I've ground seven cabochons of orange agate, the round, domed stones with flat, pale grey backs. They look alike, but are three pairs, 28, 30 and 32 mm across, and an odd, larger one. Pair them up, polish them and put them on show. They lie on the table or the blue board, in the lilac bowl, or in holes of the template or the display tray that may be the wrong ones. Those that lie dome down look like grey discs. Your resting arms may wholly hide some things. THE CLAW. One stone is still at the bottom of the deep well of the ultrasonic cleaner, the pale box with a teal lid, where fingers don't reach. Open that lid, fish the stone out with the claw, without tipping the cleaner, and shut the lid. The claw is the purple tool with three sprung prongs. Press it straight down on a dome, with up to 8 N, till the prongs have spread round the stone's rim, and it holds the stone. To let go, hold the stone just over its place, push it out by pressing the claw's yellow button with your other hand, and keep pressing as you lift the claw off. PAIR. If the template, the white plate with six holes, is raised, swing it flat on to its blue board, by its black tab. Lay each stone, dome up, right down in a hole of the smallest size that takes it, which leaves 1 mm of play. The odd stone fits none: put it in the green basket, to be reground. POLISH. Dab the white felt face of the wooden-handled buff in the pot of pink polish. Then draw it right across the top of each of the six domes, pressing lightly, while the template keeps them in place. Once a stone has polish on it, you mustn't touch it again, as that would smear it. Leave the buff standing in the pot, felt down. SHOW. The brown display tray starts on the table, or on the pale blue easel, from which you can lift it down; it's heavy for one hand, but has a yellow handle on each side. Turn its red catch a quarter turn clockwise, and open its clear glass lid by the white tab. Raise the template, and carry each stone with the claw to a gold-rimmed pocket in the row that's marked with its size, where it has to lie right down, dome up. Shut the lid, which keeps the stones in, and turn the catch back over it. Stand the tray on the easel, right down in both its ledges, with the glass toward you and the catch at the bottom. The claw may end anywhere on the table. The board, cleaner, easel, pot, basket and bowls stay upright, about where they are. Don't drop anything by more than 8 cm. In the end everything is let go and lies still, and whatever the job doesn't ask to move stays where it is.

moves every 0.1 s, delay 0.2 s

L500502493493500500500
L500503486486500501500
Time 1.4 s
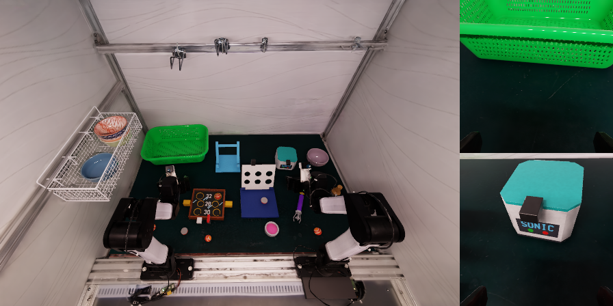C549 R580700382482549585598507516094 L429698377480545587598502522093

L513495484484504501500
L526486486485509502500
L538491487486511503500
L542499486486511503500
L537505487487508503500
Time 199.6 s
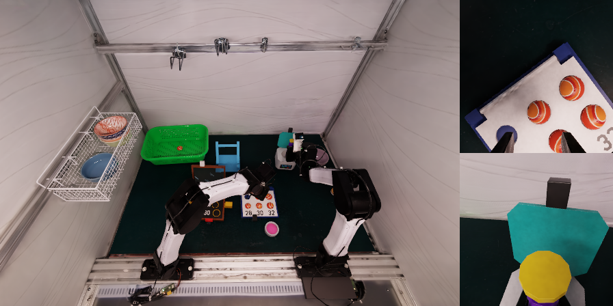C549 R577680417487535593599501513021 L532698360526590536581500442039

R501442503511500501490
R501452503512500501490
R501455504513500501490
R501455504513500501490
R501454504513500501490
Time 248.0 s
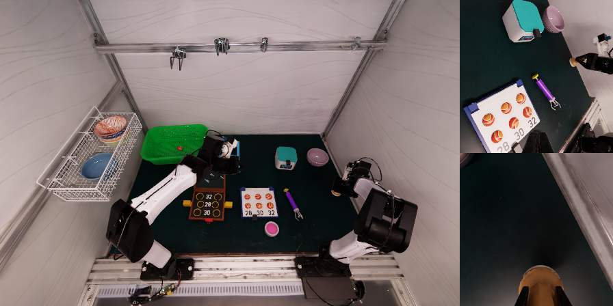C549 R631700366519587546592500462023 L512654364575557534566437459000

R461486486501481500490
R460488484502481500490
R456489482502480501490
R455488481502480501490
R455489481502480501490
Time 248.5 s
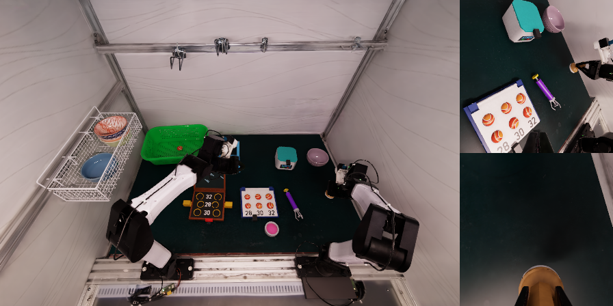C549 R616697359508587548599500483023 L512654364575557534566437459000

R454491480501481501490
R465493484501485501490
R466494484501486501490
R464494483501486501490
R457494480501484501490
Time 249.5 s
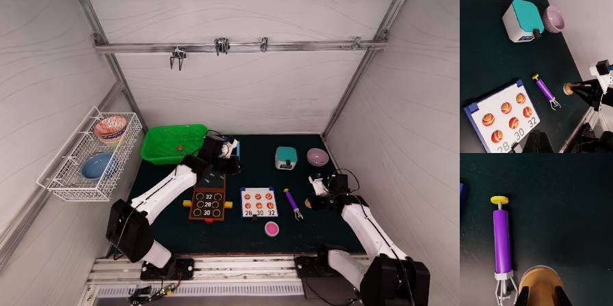C549 R587694346488587548597500524023 L512654364575557534566437459000

R474497483500492501490
R471499482500491500490
R463498478500488501490
R473497484500492501490
R475498485500493500490
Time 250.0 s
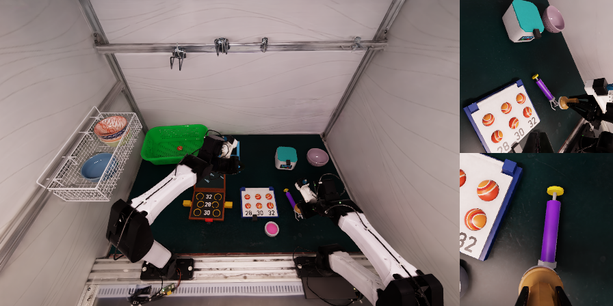C549 R572694338478587544590501544023 L512654364575557534566437459000

R472499484501492500490
R466499481501488500490
R465500481502487501490
R468500484502488501490
R474500488502491502490
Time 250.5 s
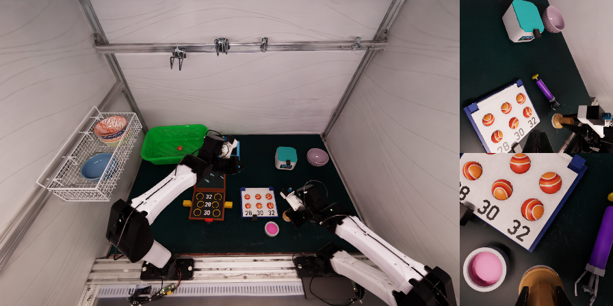C549 R558695330470588538579502561023 L512654364575557534566437459000

R477500493503492502490
R479499496503492502490
R480499497503492502490
R484498499503494503490
R486498499504496503490
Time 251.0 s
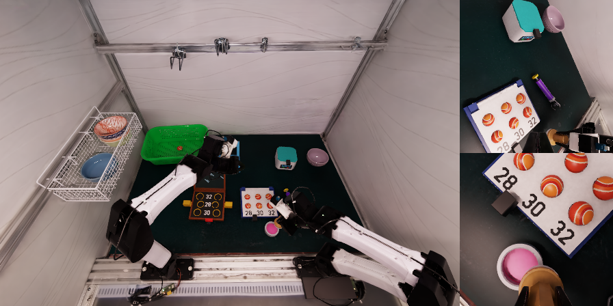C549 R549698324465588531568502573023 L512654364575557534566437459000

R488499499504496503490
R489500499503497503490
R490500501503498503490
R491498501503499503490
R491498501503500503490
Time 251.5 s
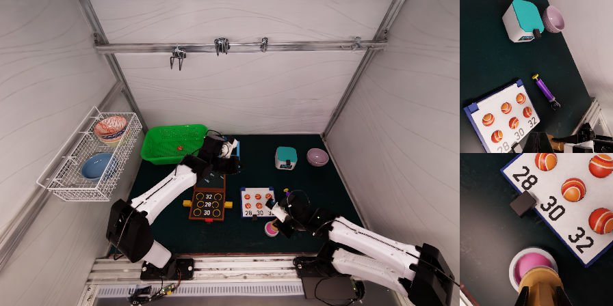C549 R546700322462588529564502577023 L512654364575557534566437459000

R492499501503500503490
R494498502502501502490
R496497503502501502490
R496495504503502502490
R496494505503502503490
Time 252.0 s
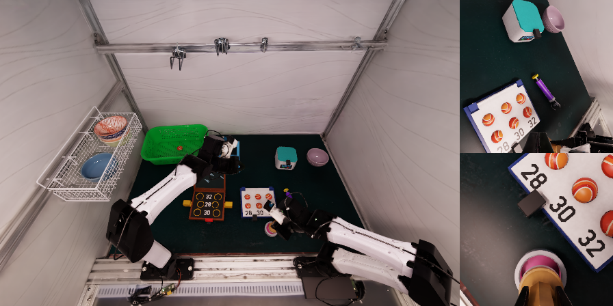C549 R545701321462588528562502578023 L512654364575557534566437459000

R496494504503501503490
R496494504503501503490
R497495504502501502490
R498496503
R499497501
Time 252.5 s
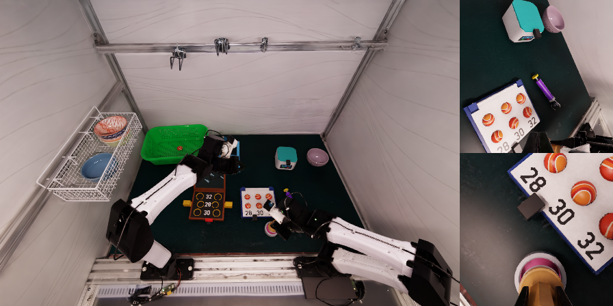C549 R544701322461587530563502578023 L512654364575557534566437459000

R499497501
R499498501
hold
hold
R499505500
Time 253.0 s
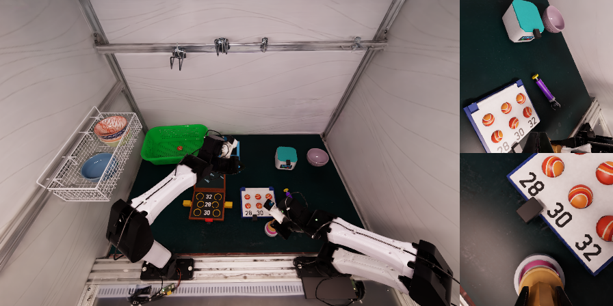C549 R544700322461587531563501577023 L512654364575557534566437459000

R499511499
R500512498
R501515498
R501513499
R500513500
R500512499
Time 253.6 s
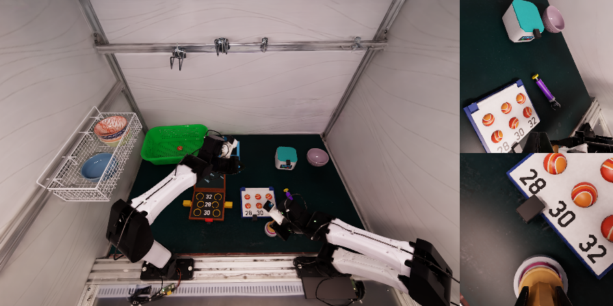C549 R543703322460586531563501578023 L512654364575557534566437459000

R500510500
R500510500
R501511500
R501509499
R501506499
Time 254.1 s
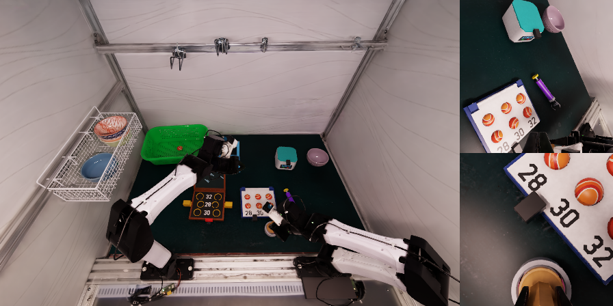C549 R543706322460586531563501578023 L512654364575557534566437459000

R501505499
R501505499
R501505499
R501505499
R501505499
R501505499
R501505499
R501505499
R501504499
R501505499
R501505499
R500499500500501500490 L487502508
R498494502501501501490 L476505517
R497492503 L473506519
R497491502 L470508521
R497491502 L472511519499504501500
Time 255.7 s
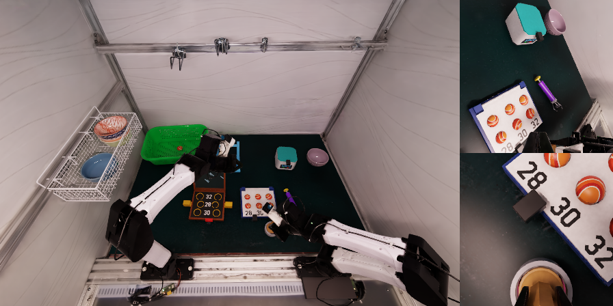C549 R543707322460586531563501577023 L507654368574556537567438460000

R498490502 L473511519499504501500
R499490501 L475509518499504500500
R499487501500500500490 L481506513499504500500
R500486500 L485505510499505499500
R501480500 L490504506499504499500
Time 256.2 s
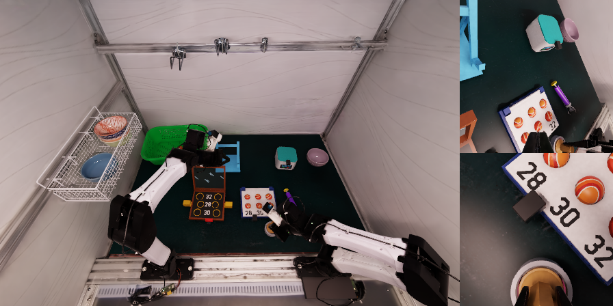C549 R543706322460586532564501577023 L496657376573557537568438461000

R502475499 L493504504499504499500
R505470511499505500490 L497503502499503500500
R509469523499509499490 L499503502
R511473527498512498490 L500502501
R513481531498511498490 L500503501
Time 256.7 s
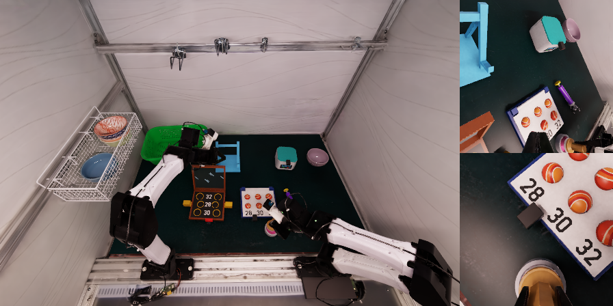C549 R543699324460585534566501576023 L492658378574557536567439459000

R513487533498510498490 L500503501
R511492526498508498490 L500503501
R508493526499507499490 L499503501
R505493525499505500490 L499502501
R504493524500505501490
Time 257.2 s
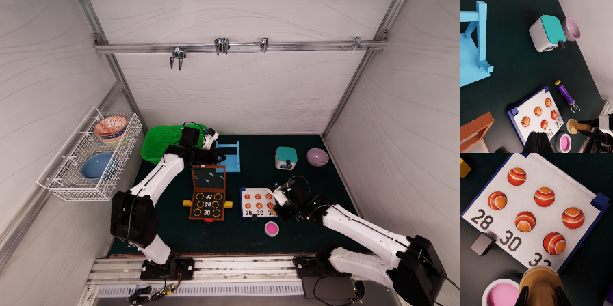C549 R548694338469586539579500562023 L492658378574557535567438459000

R502494523501505502490
R499496519502504502490
R499497518501504502490
R499496516502503502490
R499496514502503502490
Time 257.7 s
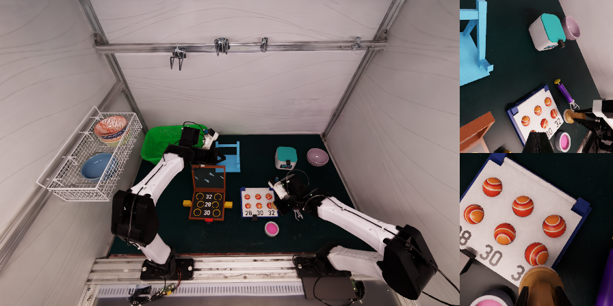C549 R550695345473588540583500555023 L492658378575557534567438459000

R498497512502503502490
R499500510501503502490
R500501509501503502490
R500501507
R501503504
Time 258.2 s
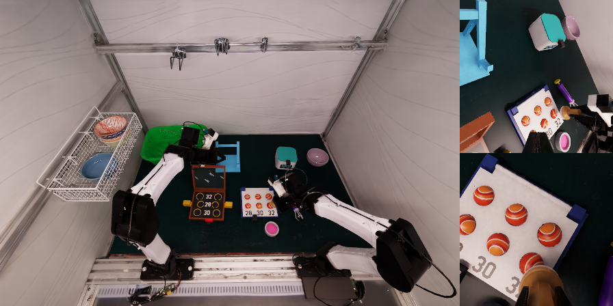C549 R550697348473587542585501553023 L492658378575557534567438459000

R502504501
R502504500
R502503500
R502502500
R502502499
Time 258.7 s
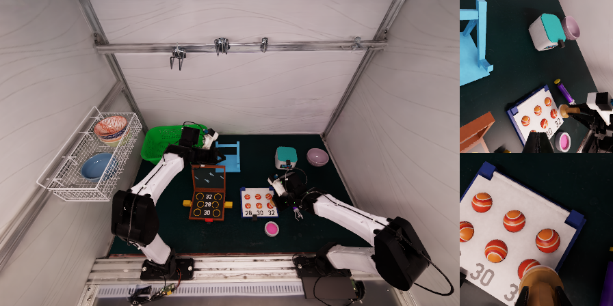C549 R550697349473586544585501552023 L492658378575557534567438459000

R503502499
R502502499
R502502499
R501502498
R501501498
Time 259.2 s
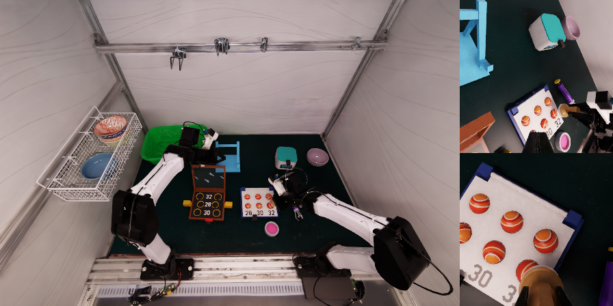C549 R550697350473586544586501551023 L492658378575557534567438459000

hold
R501501498
hold
hold
hold
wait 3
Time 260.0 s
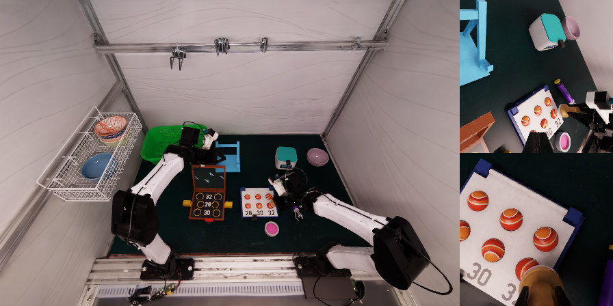C549 R550698349474586543586501551023 L492658378575557534567438459000

R499505500
R498511499500499500490
R498515499
R498514500500499500490
R498508502
R499508500500499499490
R498509500
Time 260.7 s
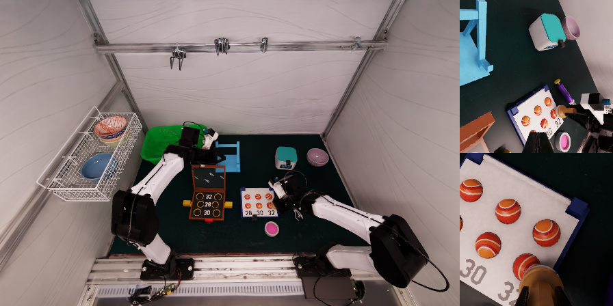C549 R551702348474587541586501551023 L492658378575557534567438459000

R498509500
R499509500
R500509500
R492509500499497499490
R484509500499495499490
R477509500499493499490
R470507500500491500490
R463507500499489503490
R457507500499487505490
R450508500499486508490
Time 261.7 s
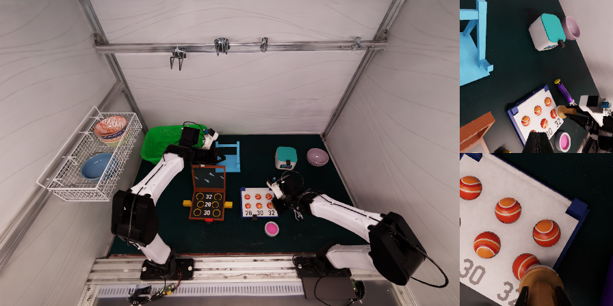C549 R551701348480588542585495552023 L492658378575557534567438459000

R443508500499485511490
R437508499498484513490
R431508499498483516490
R425508497497481518490
R422509492495480520490
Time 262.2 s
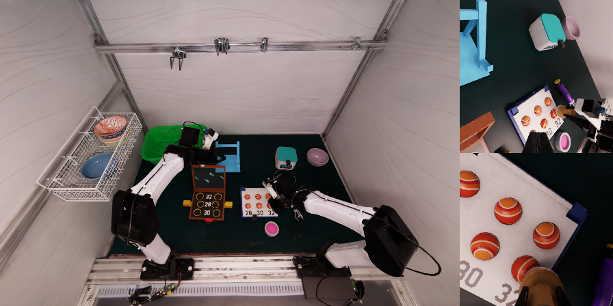C549 R549701349488590543582485555023 L492658378575557534567438459000

R439505488494483514490
R446501488494486513490
R439501488494485513490
R432501488494483515490
R426501488495482518490
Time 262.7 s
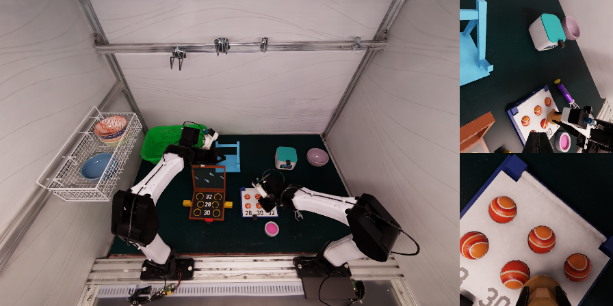C549 R538703351483590541577486562022 L492658378575557534567438459000

R427500487495483521490
R421499486494483524490
R423499486494483525490
R423499486493483526490
R424499485493484528490
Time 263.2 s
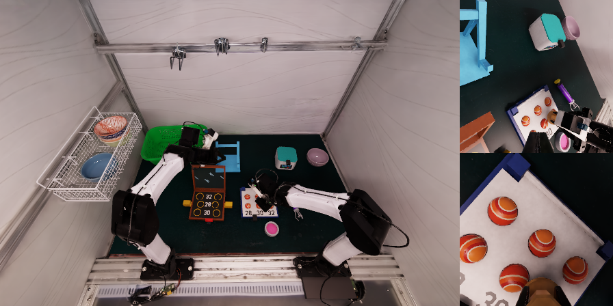C549 R536704352491591540574479564022 L492658378575557534567438459000

R424499485493484529490
R424499485493484529490
R424499485493484529490
R424499485493484529490
R424499485494484529490
R424499485493485529490
R424499485493485529490
R424499485493484529490
R424499485493484529490
R424499485493485529490
R500500500500500500490
hold
R500502496
R500502495
R501491495
R501479496
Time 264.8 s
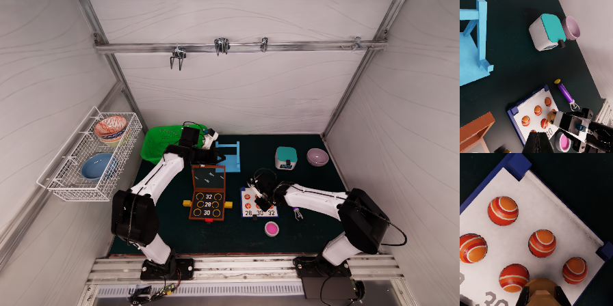C549 R536704351492591540573478565022 L492658378575557534567438459000

R498473498500494504490
R493466502502489509490
R486472505503483513490
R483481506503479515490
R478489505503476516490
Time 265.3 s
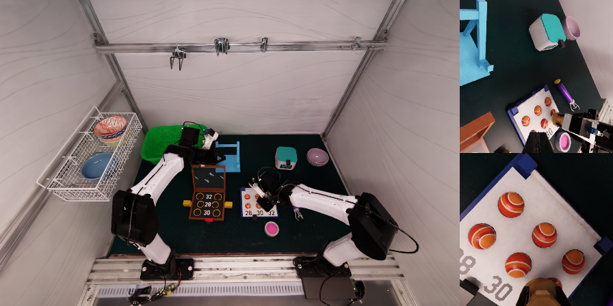C549 R537699350486591538571482568022 L492658378575557534567438459000

R475494504503474517490
R472492504505473518490
R469489506506473519490
R467489507506473519490
R466490507506473520490
